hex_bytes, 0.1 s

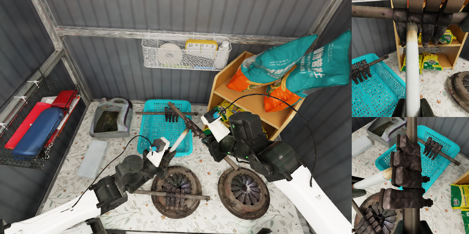R 116 527 322, -49 65 58, 76 0 65, 16. L -6 589 309, 67 20 71, 72 0 -69, 14. Camera 871, 2 78 62, 100 -2 0

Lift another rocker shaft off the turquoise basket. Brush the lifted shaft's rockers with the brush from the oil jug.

800800800800800800FFF79A7EA7F980B7D3800FFF
